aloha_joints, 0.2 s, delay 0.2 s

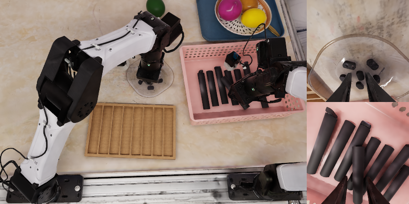R joints 3 88 43 -31 -9 -29, 288 -264 31, 24 16 -96, 55 -84 0, 37. L joints -41 136 110 -66 1 -116, 345 14 16, -2 1 -100, 97 -24 -2, 26. Camera -5 16 710, 36 -2 -93, -1 -100 1
[-0.708, 2.378, 1.927, -1.144, 0.015, -2.030, 0.28, 0.058, 1.540, 0.758, -0.544, -0.149, -0.514, 0.39]

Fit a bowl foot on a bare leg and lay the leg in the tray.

[-0.706, 2.390, 1.926, -1.124, 0.016, -2.031, 0.27, 0.058, 1.559, 0.740, -0.503, -0.148, -0.509, 0.38]
